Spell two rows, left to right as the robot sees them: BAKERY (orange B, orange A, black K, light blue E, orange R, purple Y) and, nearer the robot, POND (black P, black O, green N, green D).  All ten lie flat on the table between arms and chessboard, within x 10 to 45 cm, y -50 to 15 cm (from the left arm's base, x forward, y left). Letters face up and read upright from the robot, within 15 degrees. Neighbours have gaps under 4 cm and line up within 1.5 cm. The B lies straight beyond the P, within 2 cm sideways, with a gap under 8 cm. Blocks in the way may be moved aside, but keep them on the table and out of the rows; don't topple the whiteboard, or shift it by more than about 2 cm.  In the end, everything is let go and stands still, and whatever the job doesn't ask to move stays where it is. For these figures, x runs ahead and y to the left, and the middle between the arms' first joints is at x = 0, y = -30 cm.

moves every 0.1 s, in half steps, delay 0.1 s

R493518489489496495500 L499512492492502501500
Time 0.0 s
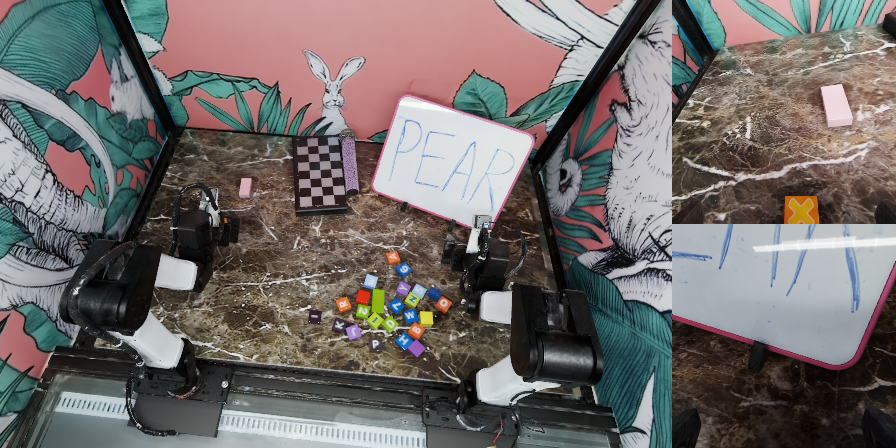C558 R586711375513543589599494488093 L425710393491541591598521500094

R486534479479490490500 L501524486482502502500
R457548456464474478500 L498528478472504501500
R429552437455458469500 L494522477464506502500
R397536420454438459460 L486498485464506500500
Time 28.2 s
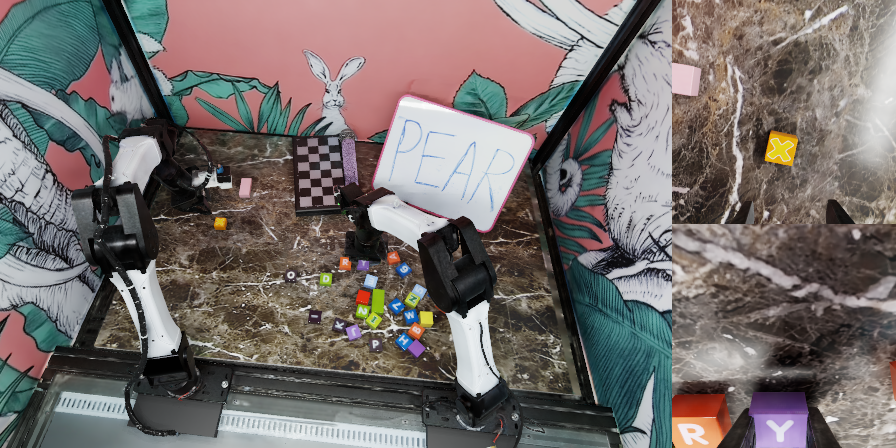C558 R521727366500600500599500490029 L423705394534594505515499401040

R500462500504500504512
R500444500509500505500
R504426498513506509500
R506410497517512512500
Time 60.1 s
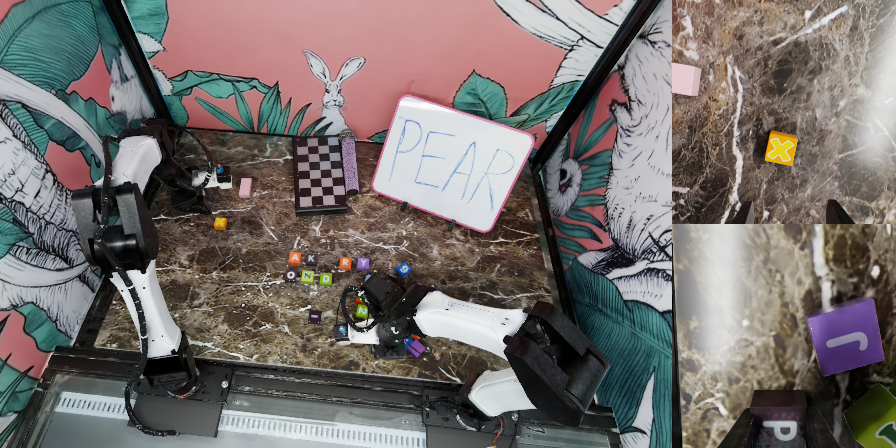C558 R525727313479598499497500600028 L423705394534594505515499401040

R504502500500500498472
R504502500500500498472
R504494500
R504486500502500502490
R502470500507500505490
R500454502511500511490
R502444502511502513490
R506444497511502511490
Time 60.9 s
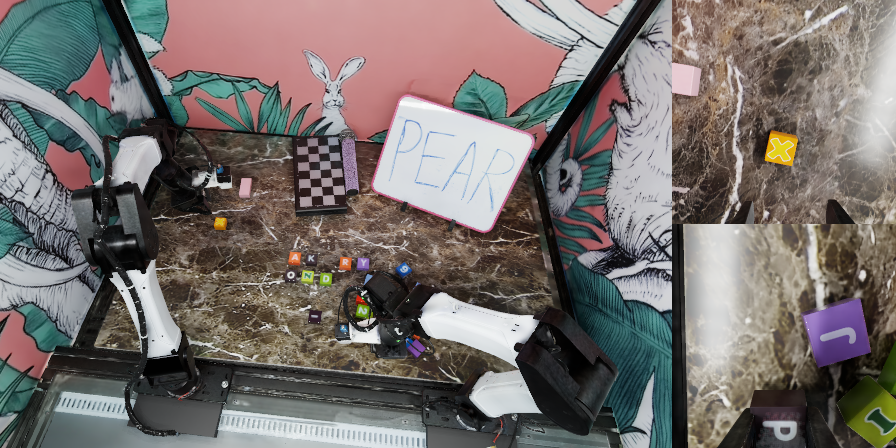C558 R525722313475597503497496600028 L423705394534594505515499401040

R494458505500504500490
R483468512491506491490
R438478547484508484490
R401480571482508480490
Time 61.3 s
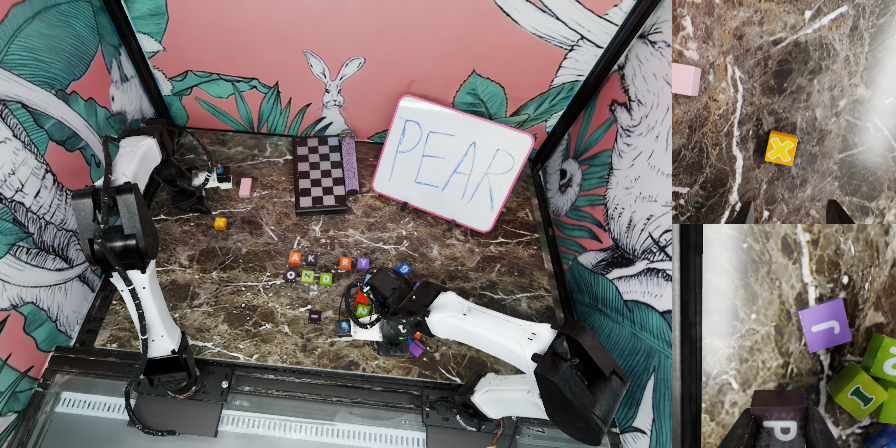C558 R523719315479598500498500600028 L423705394534594505515499401040

R369484594486510483490
R360484601491512487490
R360484601497514492490
R363484597499516494490
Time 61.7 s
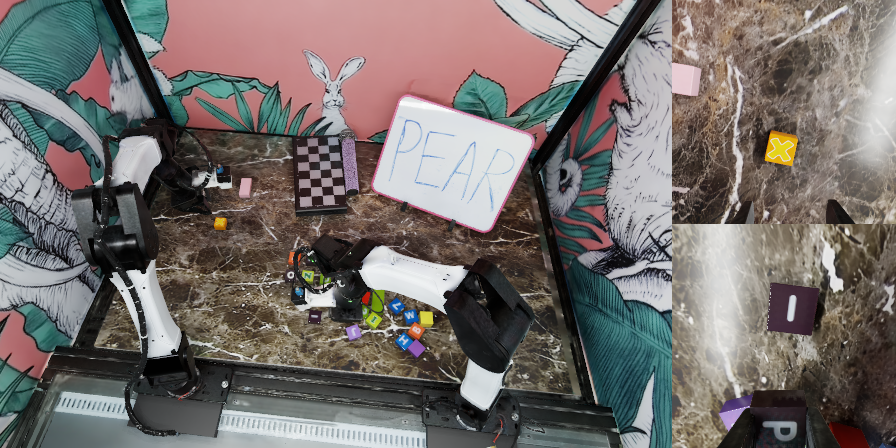C558 R498718333485599495501505600028 L423705394534594505515499401040

R363488595502516500490
R361488595504516504490
R376490587509514509490
R391490576511512513490
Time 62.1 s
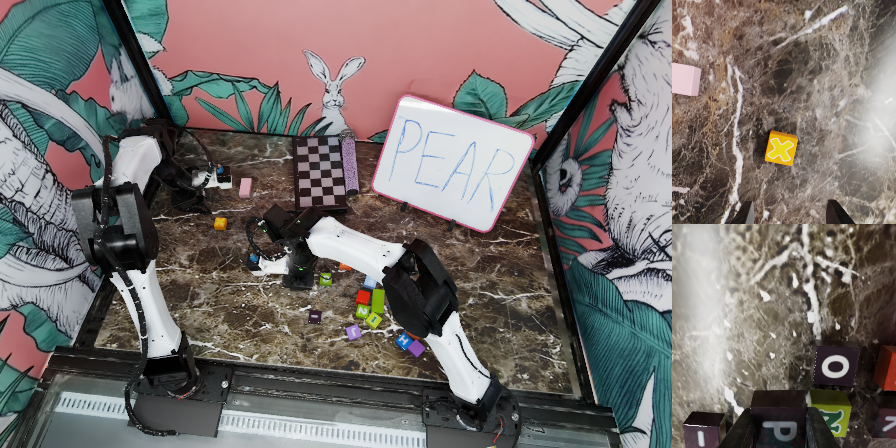C558 R472718351480598501506501600028 L423705394534594505515499401040

R434504545507508507490
R460514526502506502490
R485528508498504496490
R494536501495504494490
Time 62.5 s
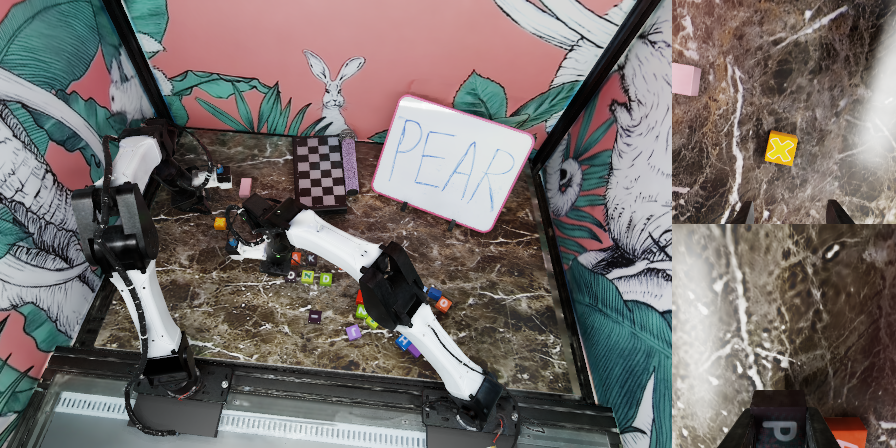C558 R464721357477597503508499600028 L423705394534594505515499401040

R496532498495504494490
R494524501498504496490
R492512503
R492502501
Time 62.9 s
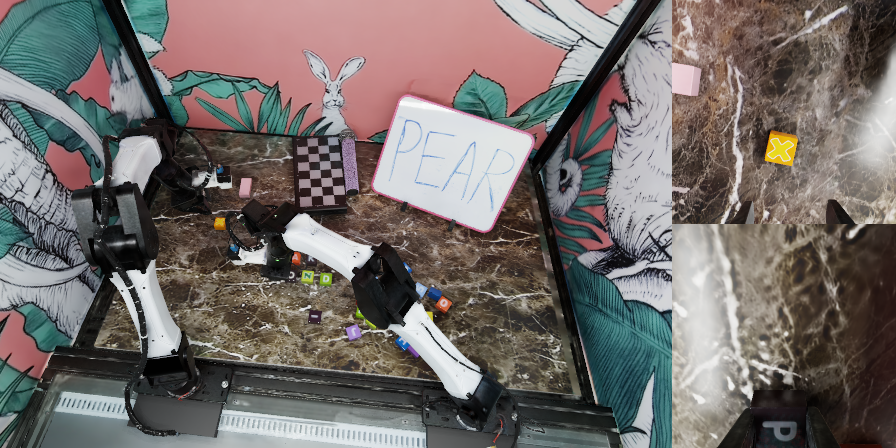C558 R464727357481598500508501600028 L423705394534594505515499401040

R492496503
R492496503
R492496503
R492496503
R492496503
R492496501
R494498501
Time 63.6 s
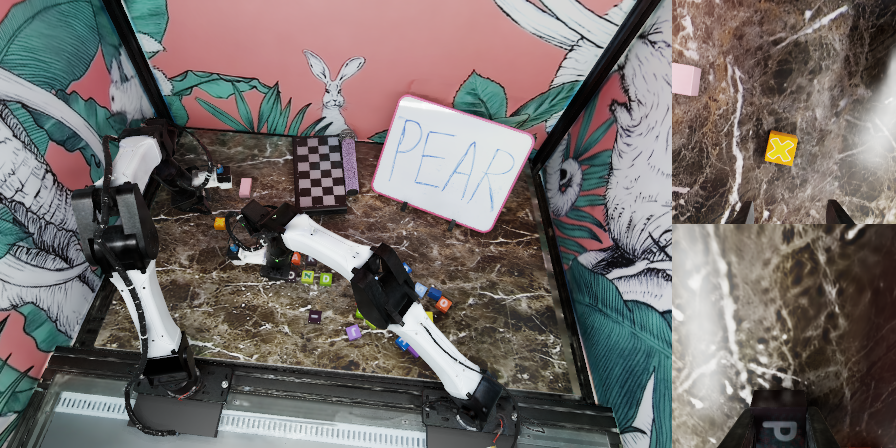C558 R464727357481598501509501600028 L423705394534594505515499401040

hold
hold
hold
hold
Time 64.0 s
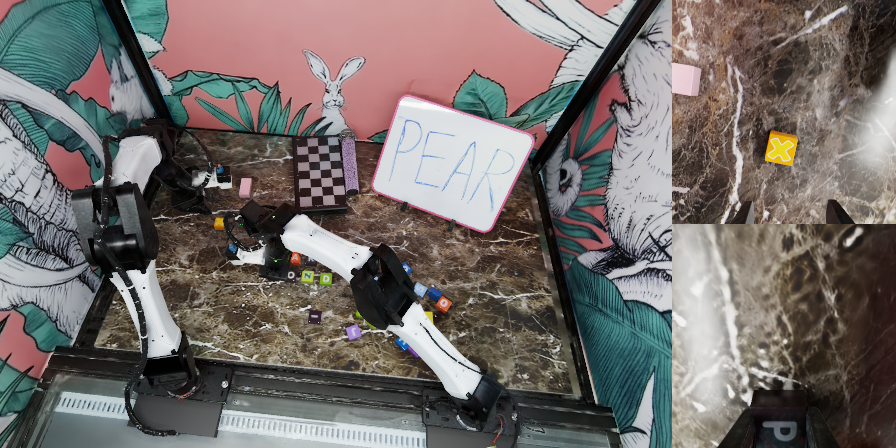C558 R463727357480598501510501600028 L423705394534594505515499401040

R500490502500500500519
R500480502502500502519
R502460500504498504517
R504446498507498505500
R512424501513482507500
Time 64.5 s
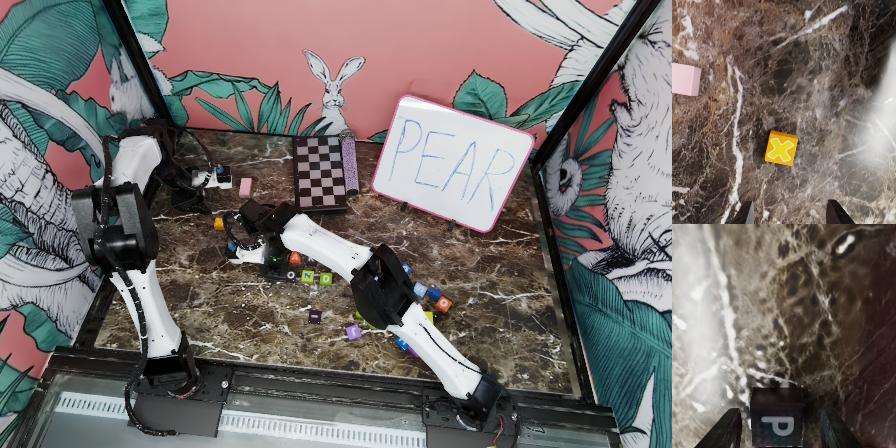C558 R463726358480598502510500600046 L423705394534594505515499401040

R517404504521464510500
R555400506530434503500
R590408511536410498500
R640432508537394488500
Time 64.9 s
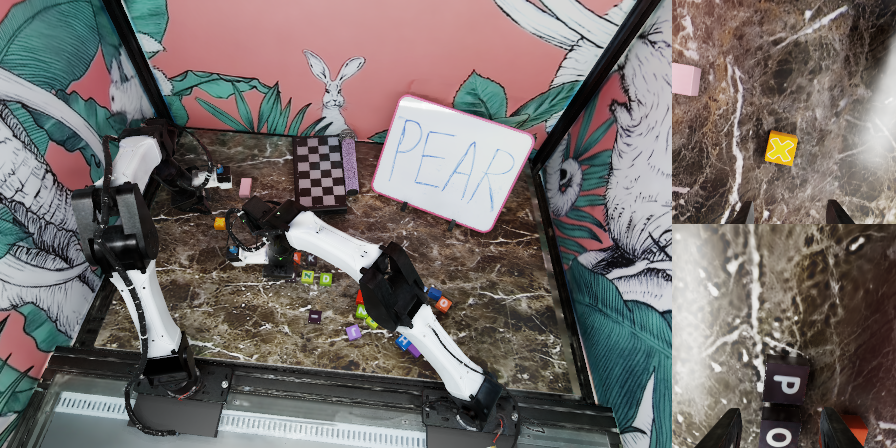C558 R470718355481598504486493599046 L423705394534594505515499401040

R671452517536386482500
R689466515536384480500
R690470511536382480500
R679476502530400483500
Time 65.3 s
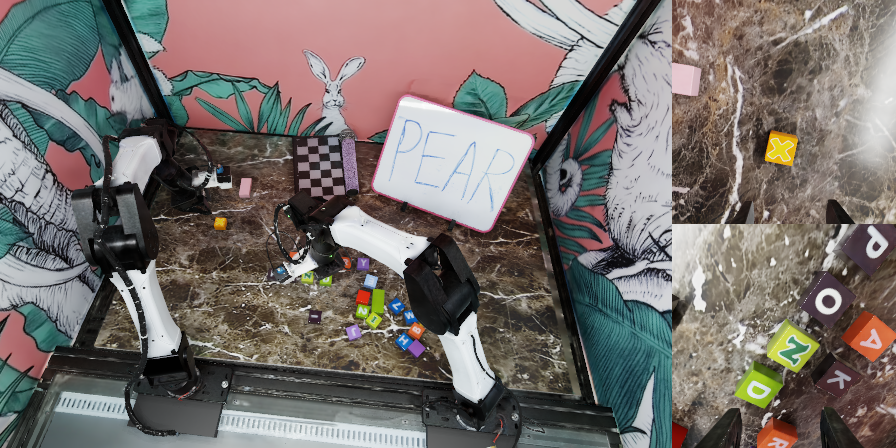C558 R500715354488599507439488578046 L423705394534594505515499401040

R669480497525416485500
R624500495513442487500
R592520493503464488500
R548538493495478488500
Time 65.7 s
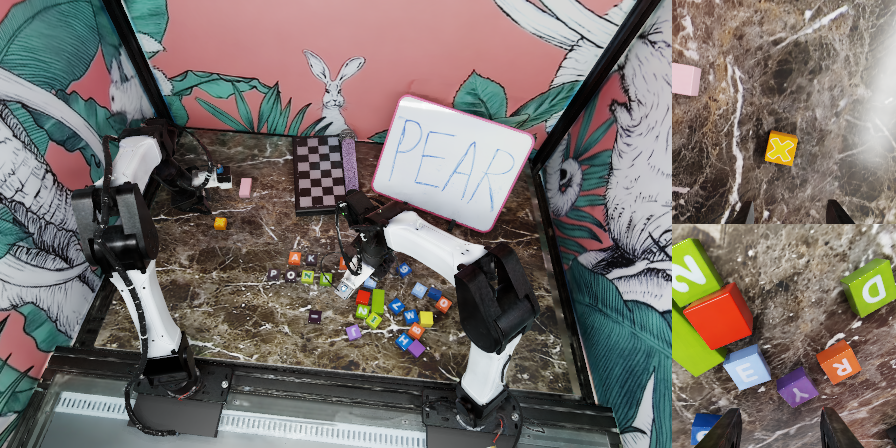C558 R522714355493599510419488557046 L423705394534594505515499401040

R527546491491484491500
R515544492489490491500
R515544492489494491500
R515528492491496495500
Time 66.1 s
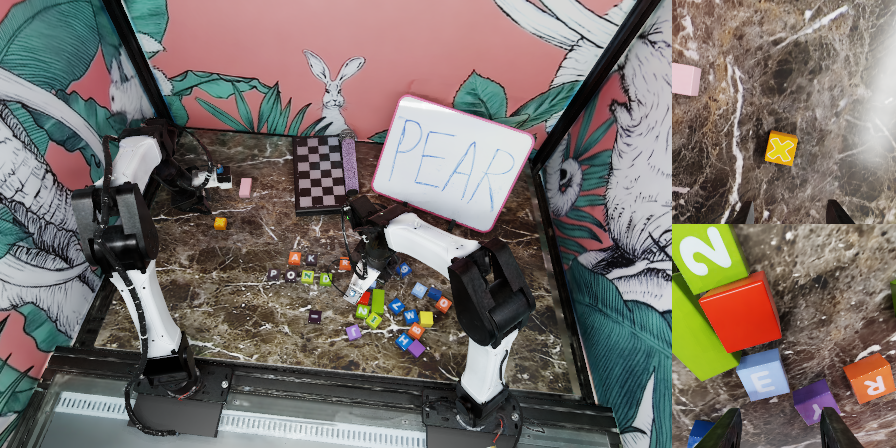C558 R524721354496600506415494552046 L423705394534594505515499401040

R514512495496496496500
R512502497
R512500497
R512500497
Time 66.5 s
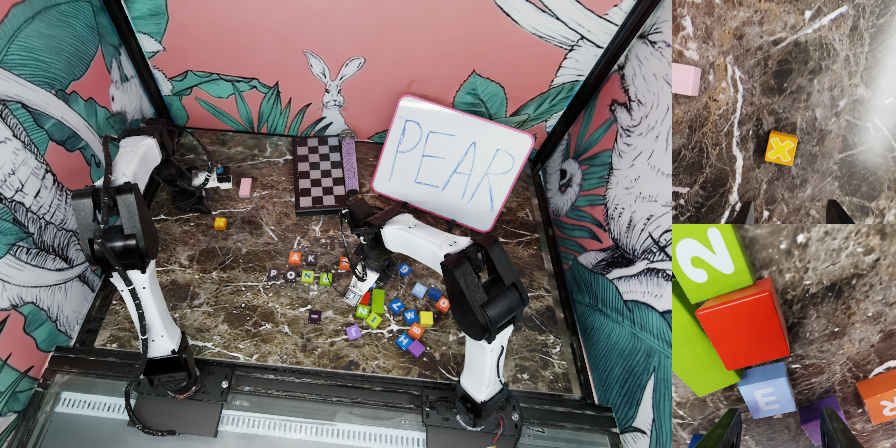C558 R524723354497600505415495552046 L423705394534594505515499401040

R514502497
R512502495
R510500495
R507502493
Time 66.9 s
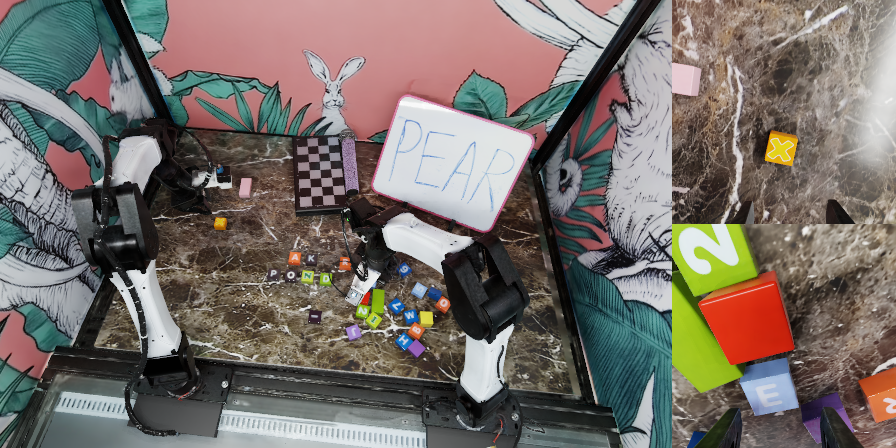C558 R524723354497600505414495551046 L423705394534594505515499401040

R505502491
R505502493
R503500494
R502498496
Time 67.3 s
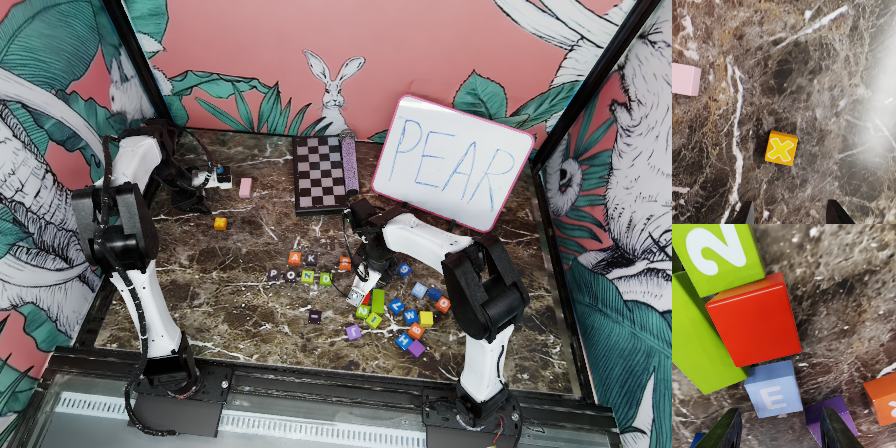C558 R525723354497600504414496551046 L423705394534594505515499401040

R502498496
R502498498
hold
hold
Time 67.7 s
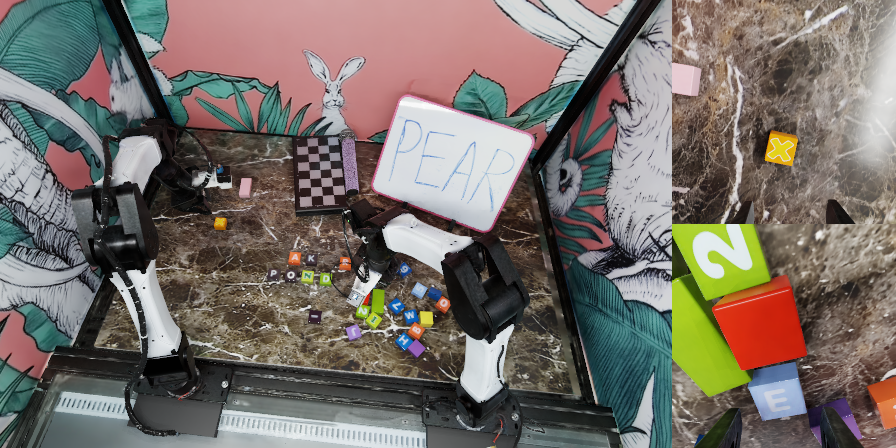C558 R526723353498600503414497551046 L423705394534594505515499401040

R500496500
R500496500
hold
R500496500
R498496502
R498496502
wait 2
R500504502498502500500
R504512502496502498500
R502522502494502497500
R500530502494500497500
R498530502493500495500
R498530502494500497500
R498522504
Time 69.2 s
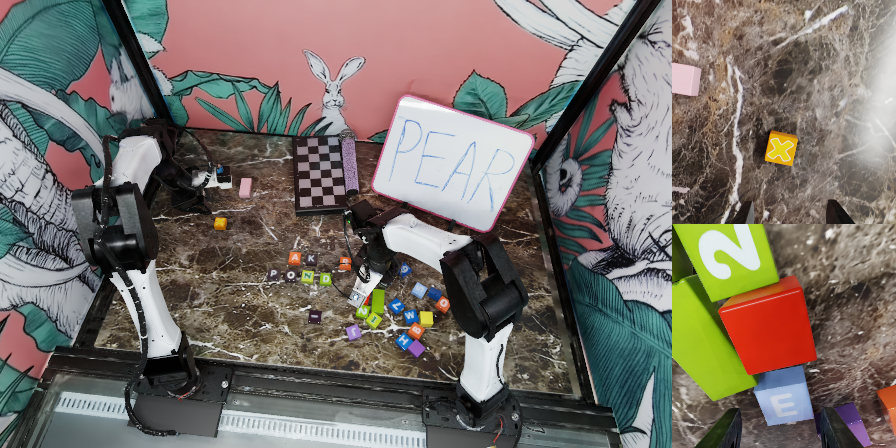C558 R526725353499600502414498551046 L423705394534594505515499401040

R497518506
R497516506
R497516506
R497516506496500498460
R497516506496500498460
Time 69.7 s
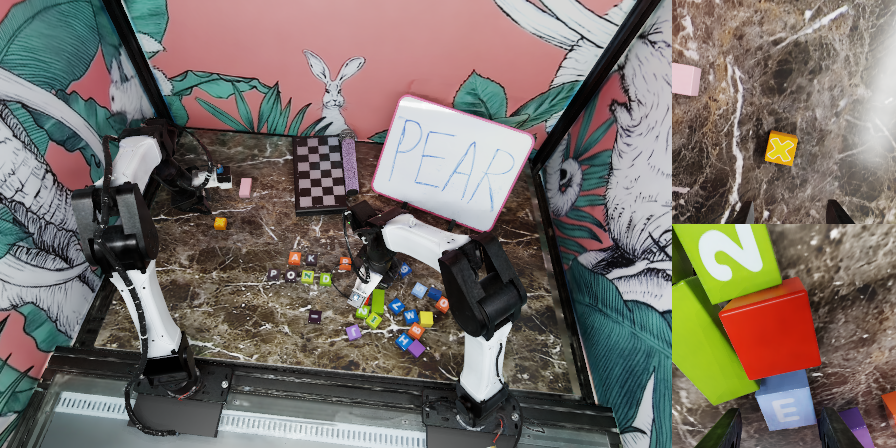C558 R526725353499600501414499551026 L423705394534594505515499401040

R498516502496500498474
R498516500
R498516498
R498514498
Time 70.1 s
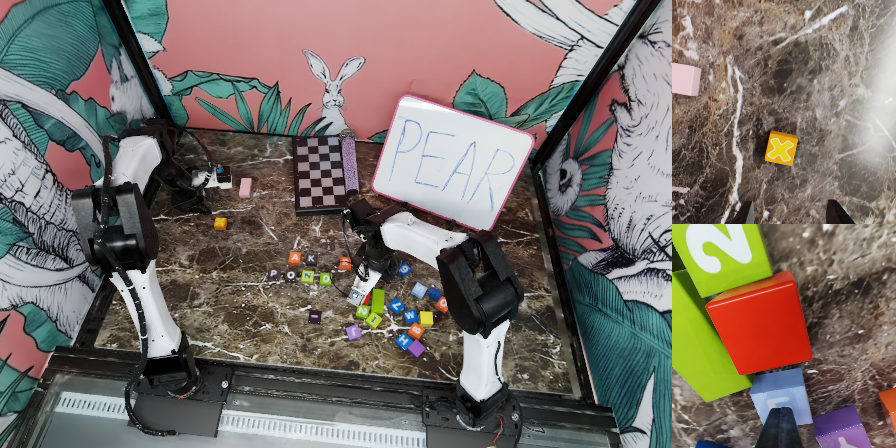C558 R526725354500600501414500552000 L423705394534594505515499401040

R498514498
R498506498500500500500
R498496498502500502500
R500478498504500504500
R500460498509500505500
R500442496511502509500
R500426496515504510500
R498426496513526511500
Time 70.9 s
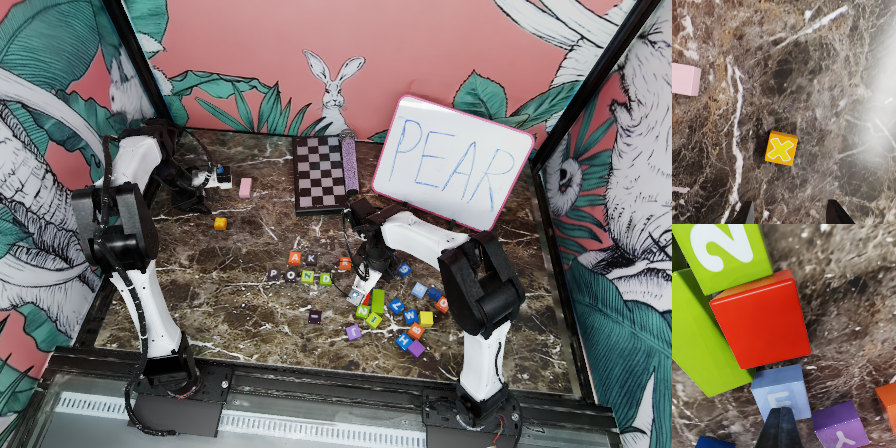C558 R526722354498600503414497552000 L423705394534594505515499401040

R497438492507548509500
R489460493499582508500
R478470500495608509500
R463470512497628510500
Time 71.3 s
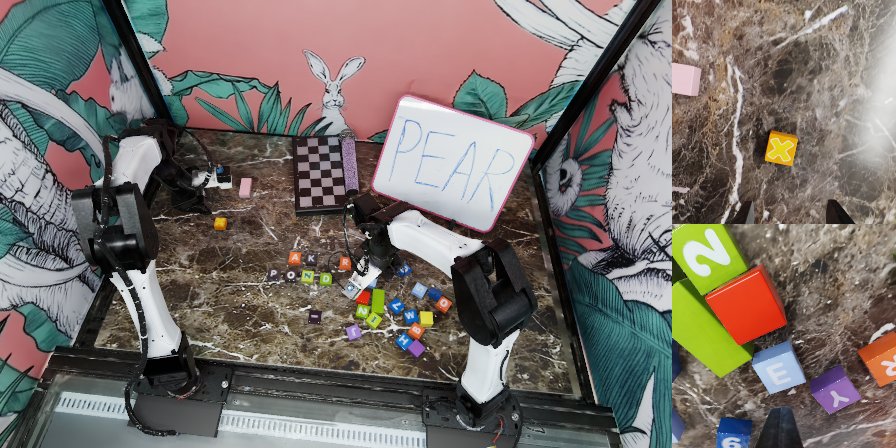C558 R526717354497600505434494575000 L423705394534594505515499401040

R453478515495638511500
R449486509493644509500
R449486509493648509500
R449482511495652509500
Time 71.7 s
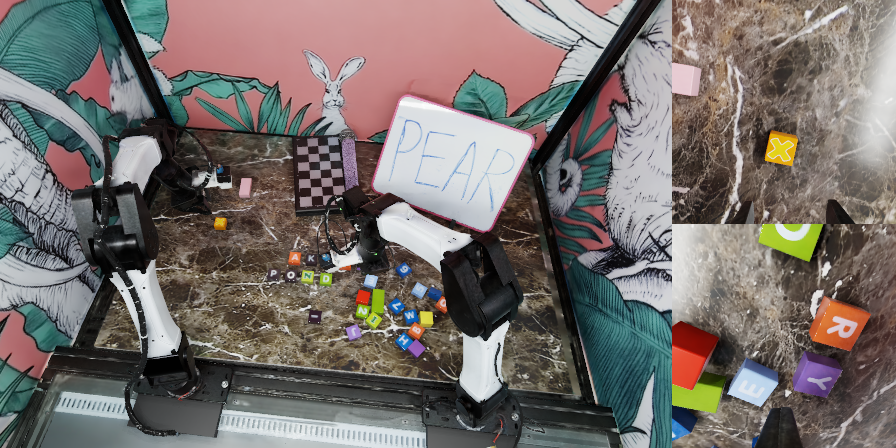C558 R519717358497600505494495600000 L423705394534594505515499401040

R449480513495652511500
R449480513497654510500
R449482513497654510500
R449482513497654510500
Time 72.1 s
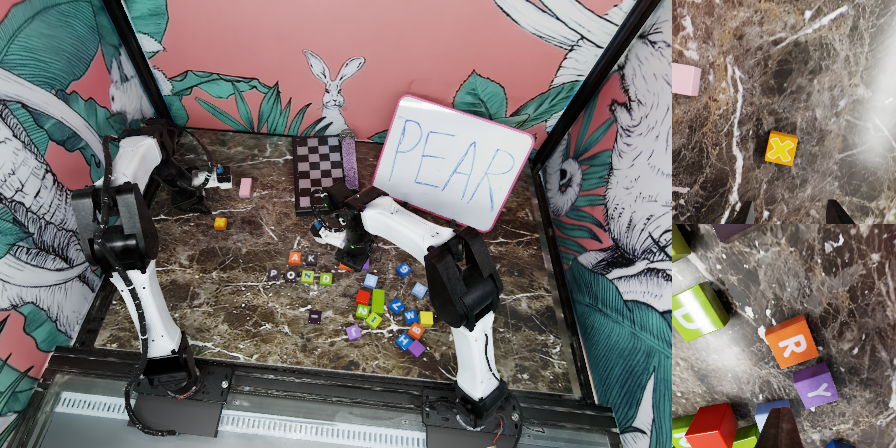C558 R512717361498600504562498579000 L423705394534594505515499401040

R447482514497652510500
R447480515497648510500
R445480516499642512500
R449486513499616510500
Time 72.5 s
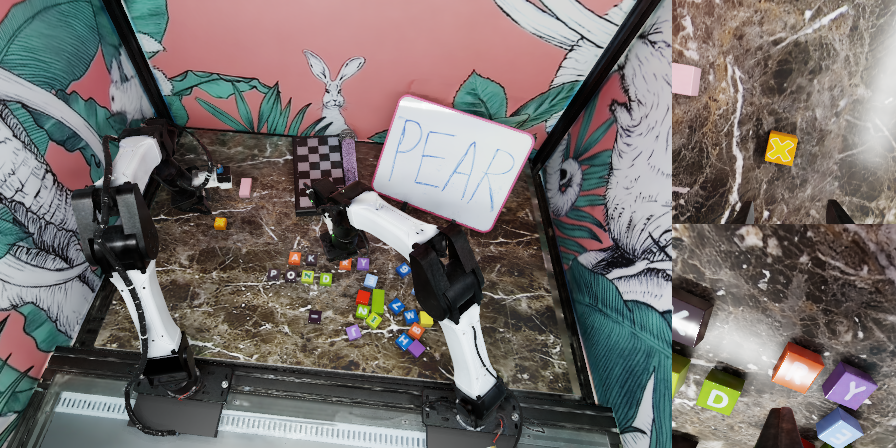C558 R505717364497600504598502520000 L423705394534594505515499401040

R453492513499590508500
R465508508498558504500
R474522505498534500500
R484532498496518496500
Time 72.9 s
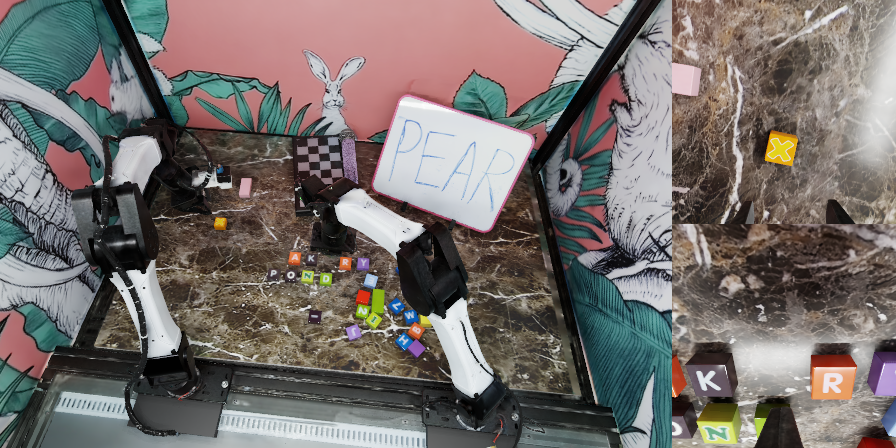C558 R500720366498600502599503484000 L423705394534594505515499401040

R484532500496510496500
R484522502
R484512502500502500500
R484498502
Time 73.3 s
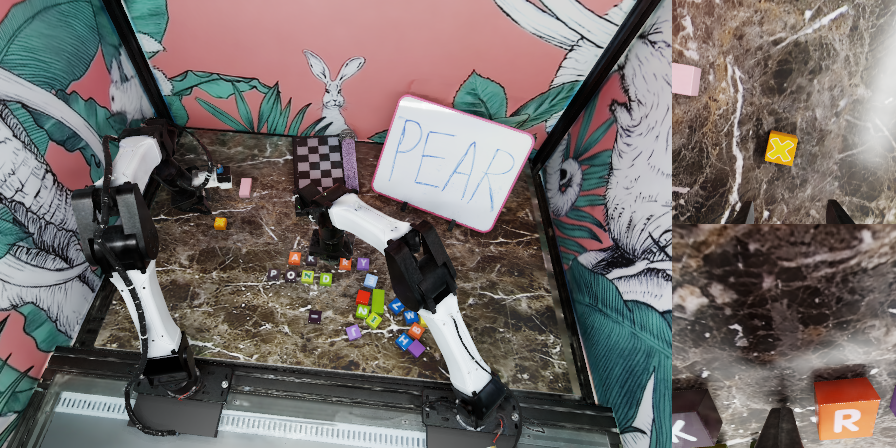C558 R500728366501600497598498480000 L423705394534594505515499401040

R482490504
R482484504506500503500
R482484504506500503500
R484484504506500503500
R482484504506500503500
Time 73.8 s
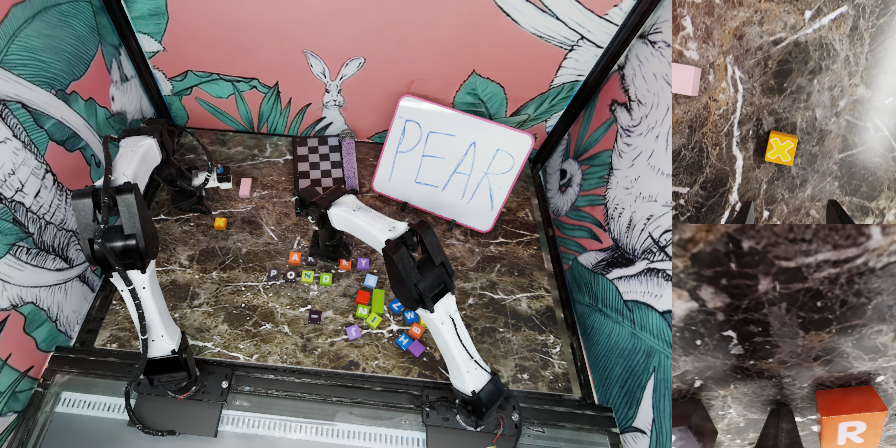C558 R500729366502600497598498480000 L423705394534594505515499401040

R484484504
R488486505
R496490504
R501492506
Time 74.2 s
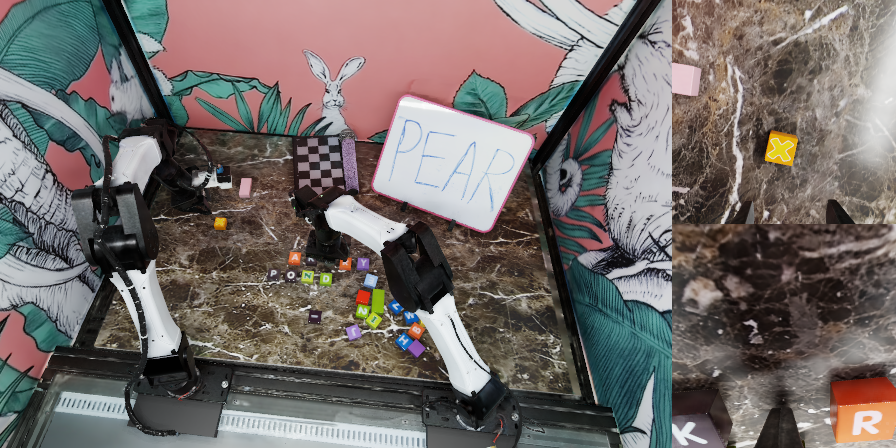C558 R498728365500600498598499480000 L423705394534594505515499401040

R500492504
R502492504
R502492504
R502492504
R502492504
R502494502
R500492502
R500494502
R500494502
R500494502
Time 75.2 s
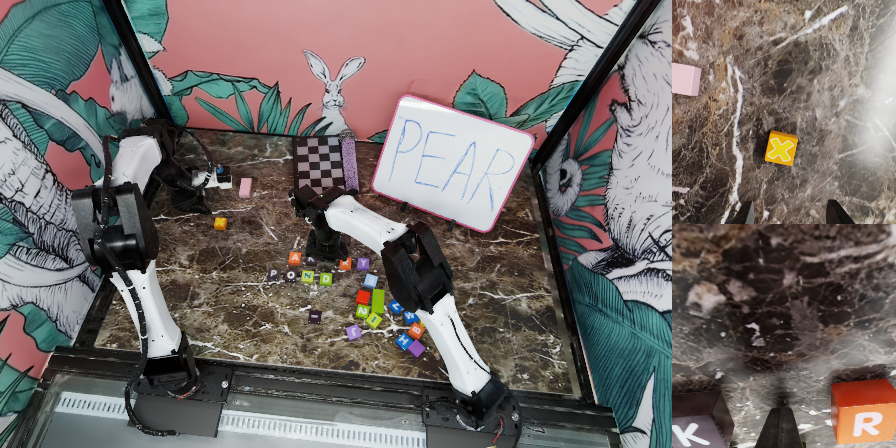C558 R498728366500600499598499480000 L423705394534594505515499401040

R500496500
hold
hold
hold
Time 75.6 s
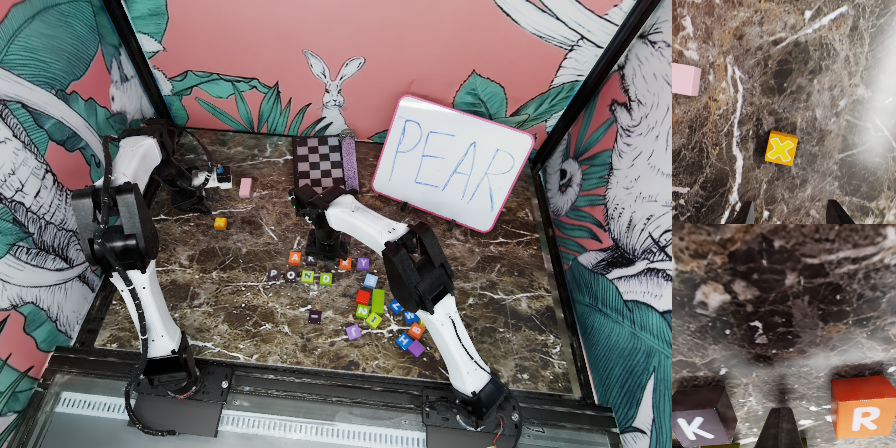C558 R498727366500600500598500480000 L423705394534594505515499401040

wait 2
R502492500
R502484500502500502500
R502464500504500504500
R500446498507500507500
R505438493509502509500
R511440487509504507500
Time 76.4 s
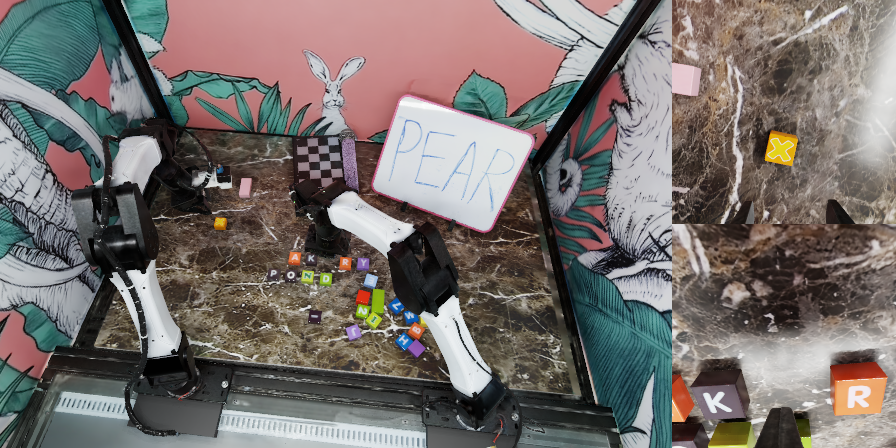C558 R497719367496600505598505480000 L423705394534594505515499401040

R537456464505508506500
R559468446500514502500
R594486416496518498540
R613496402494524497540
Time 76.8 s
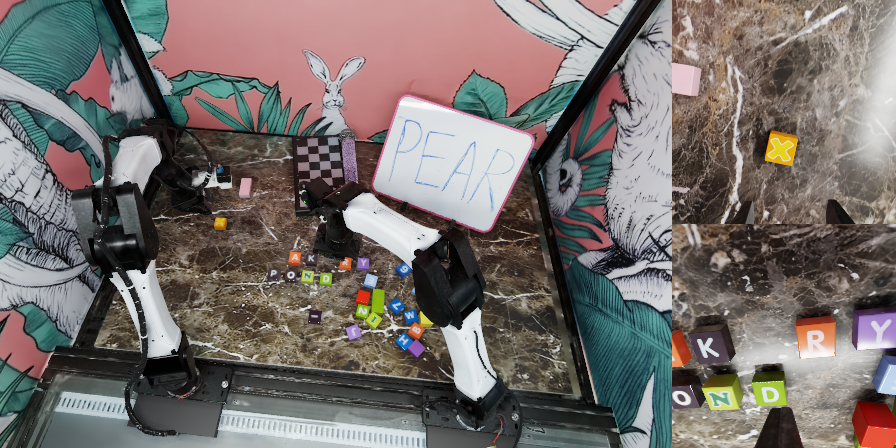C558 R506711357495600506597506476014 L423705394534594505515499401040

R628504394496528498532
R628506392500530502507
R628508392507532507500
R626508393513532511500
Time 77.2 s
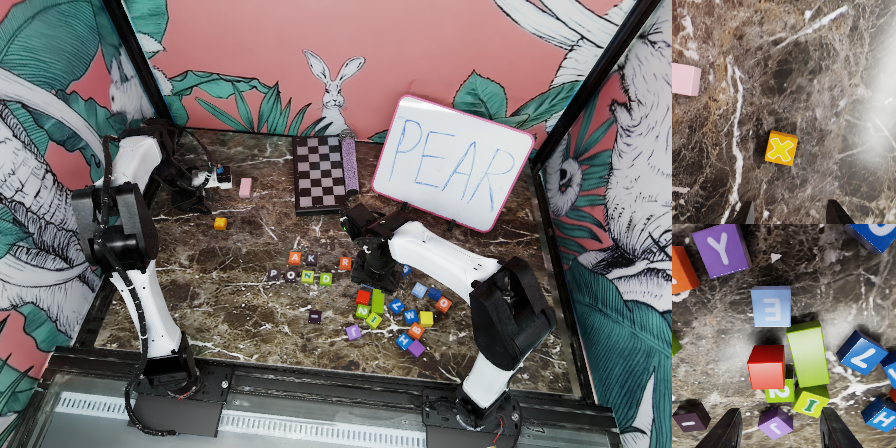C558 R526710339497600504593504465045 L423705394534594505515499401040

R611516404518530514500
R596524416518528514500
R559540450507520507500
R533550472496512498500
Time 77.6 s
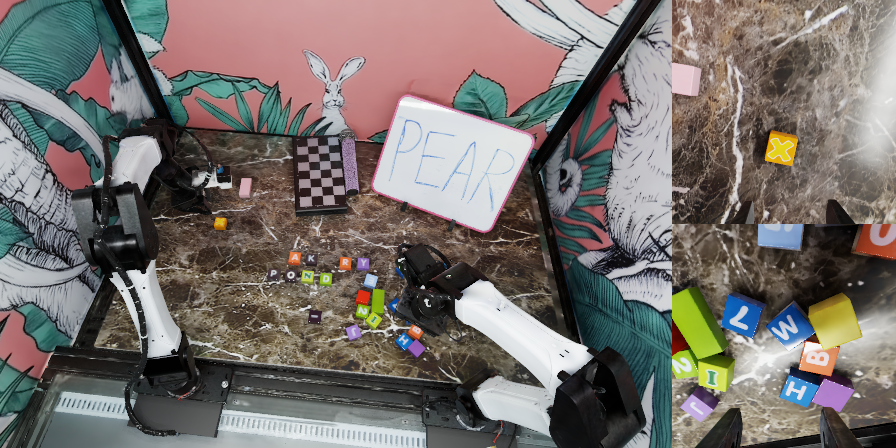C558 R547712320490598516586516451045 L423705394534594505515499401040

R507556493485506493500
R502560498481504490500
R500550500483502492500
R500540502487502493500
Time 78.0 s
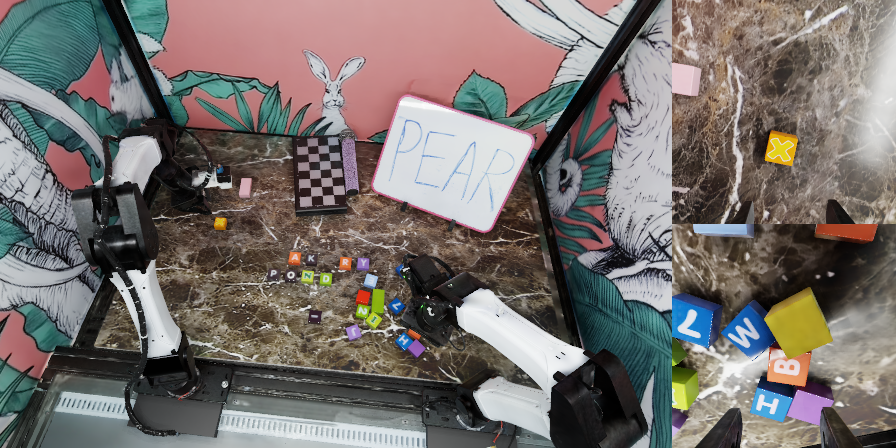C558 R548719320495600509585509449045 L423705394534594505515499401040

R502530500492502497500
R502524498494502497500
R504518496494502497500
R503518494494502497500
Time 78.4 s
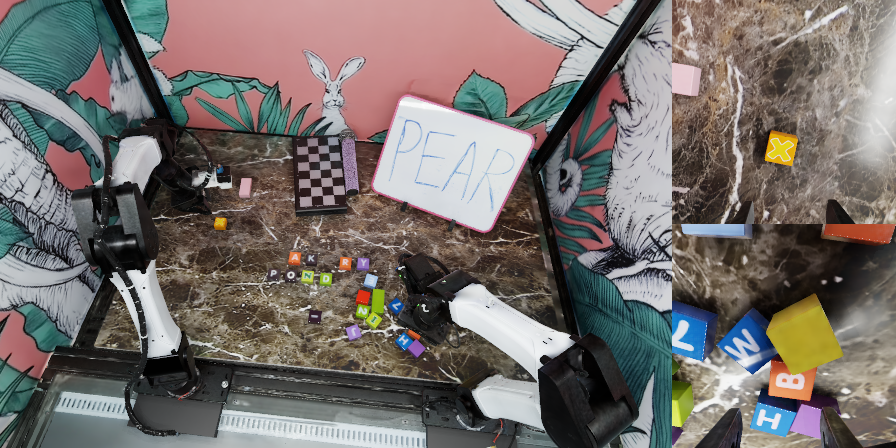C558 R548720321495600508585508448045 L423705394534594505515499401040

R505518491492502497500
R505516491494502497500
R505514491494502497500
R504508496
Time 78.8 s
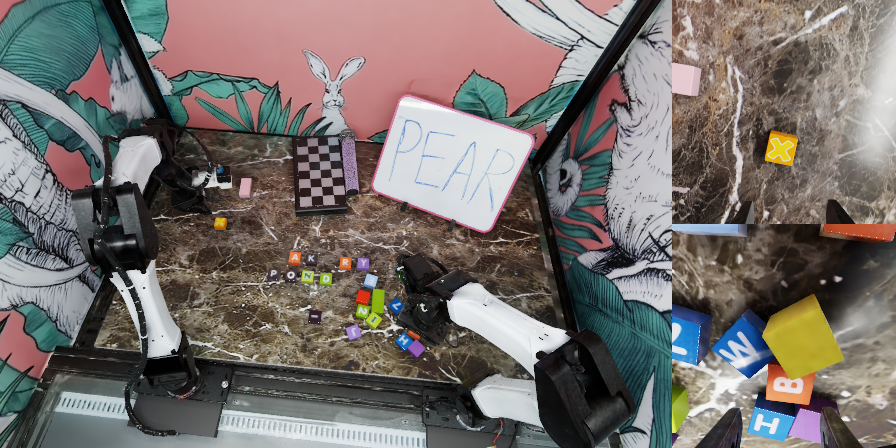C558 R548722320497600506585506448045 L423705394534594505515499401040

R502504498
hold
hold
hold
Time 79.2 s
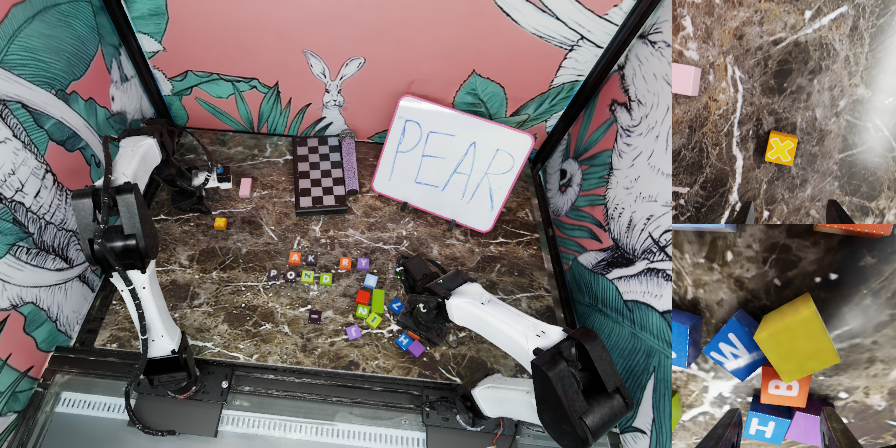C558 R548723320497600505585505447045 L423705394534594505515499401040

R500500502500494500500
R502500502500490500500
R502508502498490498500
R500514502496492496500
R498520502492494497500
R498522502492494497500
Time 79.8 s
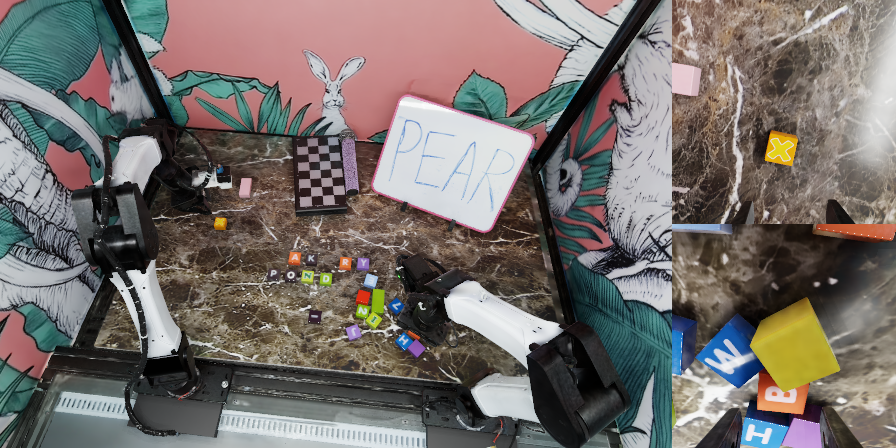C558 R549725320499600502586503448045 L423705394534594505515499401040

R496518504496494496500
R494514505498494498500
R494508505
R496504504
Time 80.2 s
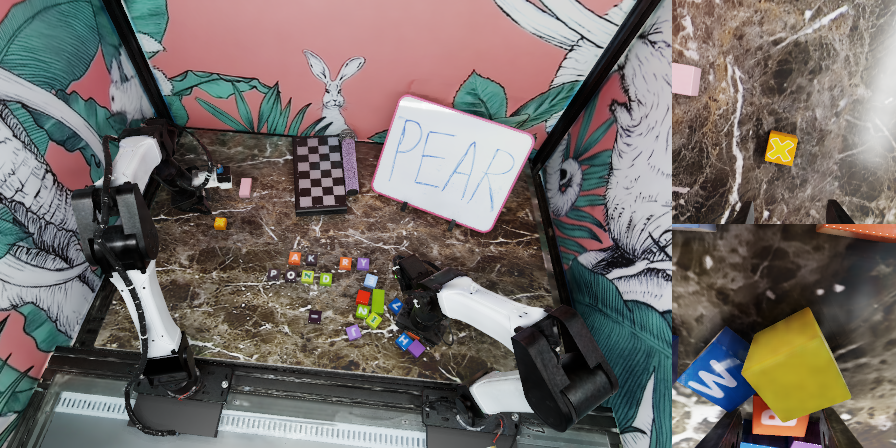C558 R549727320500600500586500448045 L423705394534594505515499401040

R498502502
hold
R498502498498494500500
R498502498498494500500
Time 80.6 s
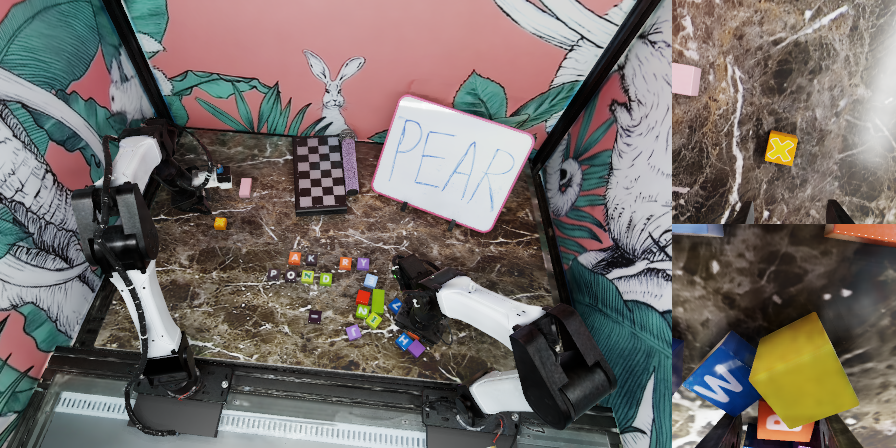C558 R549728321500600500586500449045 L423705394534594505515499401040

hold
hold
hold
hold
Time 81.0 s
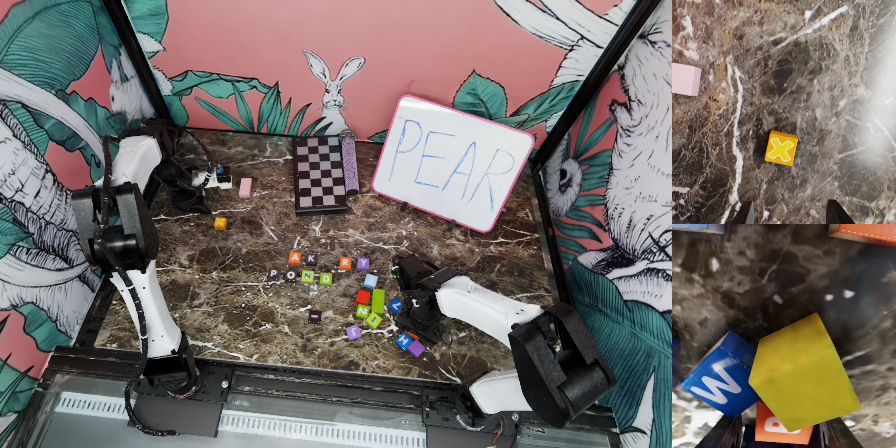C558 R549728320500600500587500450045 L423705394534594505515499401040

R498498500500500500460
R498498500500500500460
R500498500500500500472
R500498500500502500472
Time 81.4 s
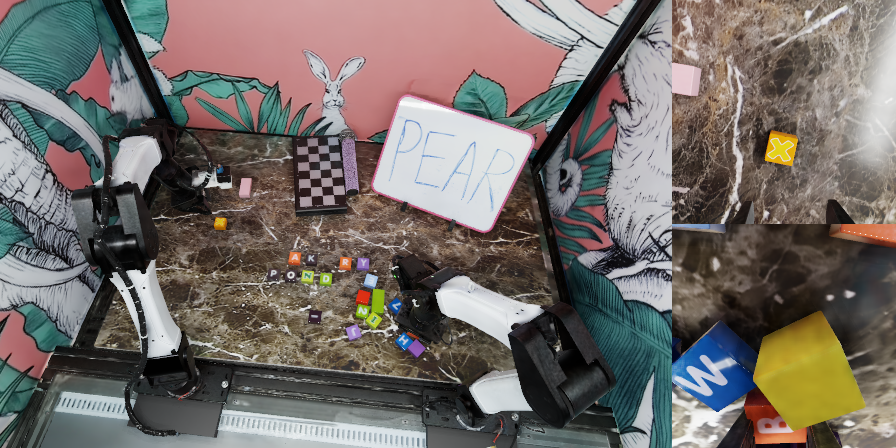C558 R549728320500600500587500450029 L423705394534594505515499401040

R500498500500502500472
R500492500502500502490
R500484500504502504490
R500468500509502505490
R500452500515500509490
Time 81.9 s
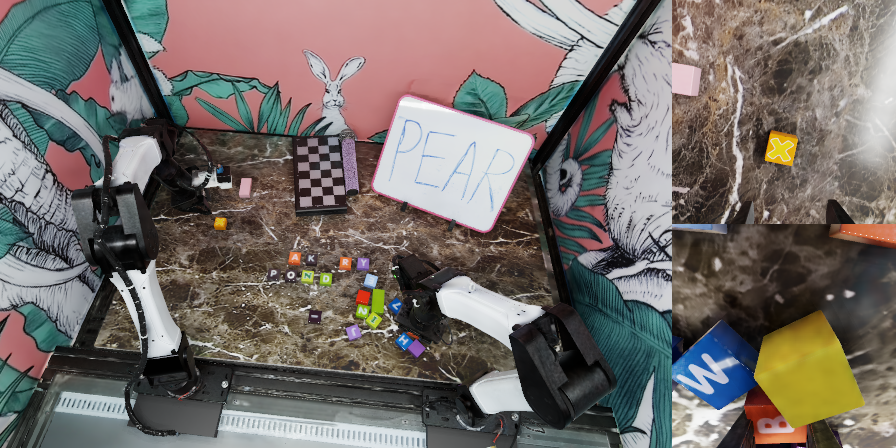C558 R549727321499600501587501451029 L423705394534594505515499401040

R500444498517502510490
R500442498519502512490
R496452496513510511490
R490458499509518509490
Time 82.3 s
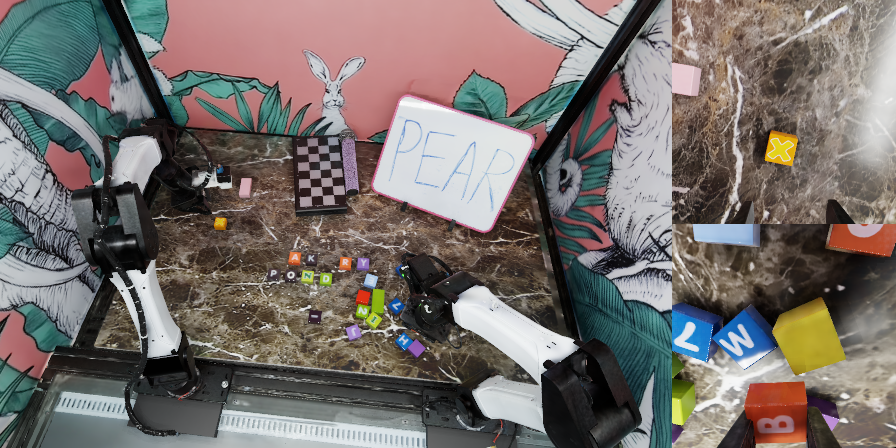C558 R548718321493599512586512451029 L423705394534594505515499401040

R457474512494532505490
R422480528488542503490
R377486551486554503490
R353492559488562503490
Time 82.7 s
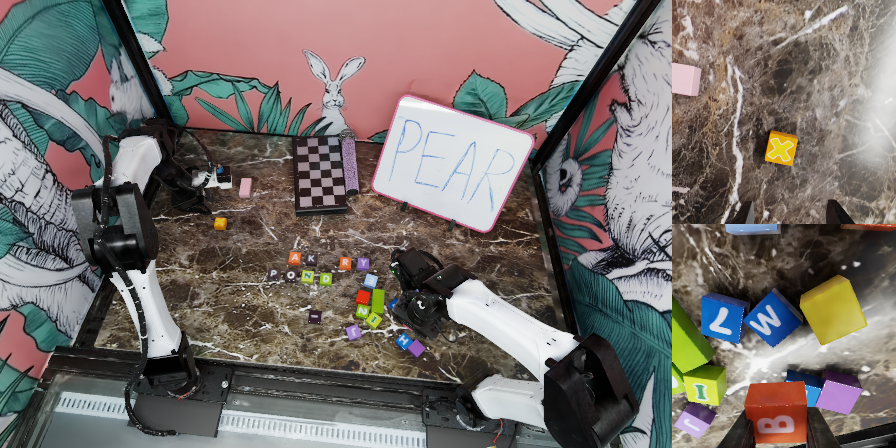C558 R539716323495600506579507439029 L423705394534594505515499401040

R338490567495566509490
R334490569499568512490
R359500557501556510490
R382508544501544508490
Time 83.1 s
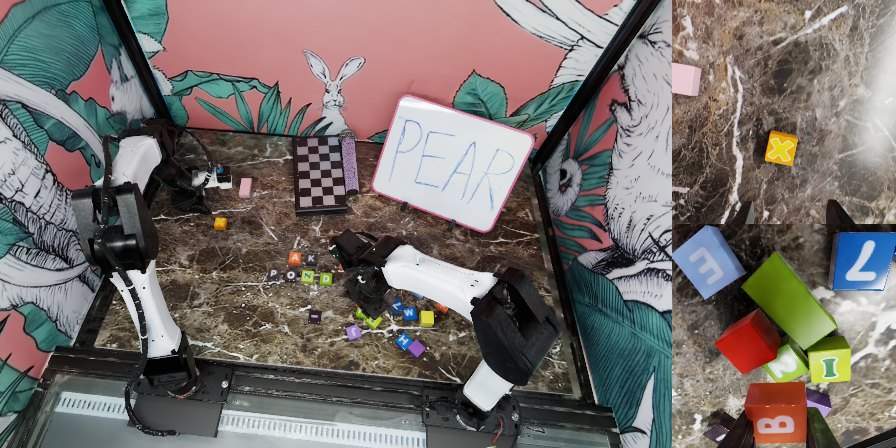C558 R512716335493600505561508421029 L423705394534594505515499401040

R428526526496528500490
R459538514493518495490
R483544506491512491490
R490544501491508491490
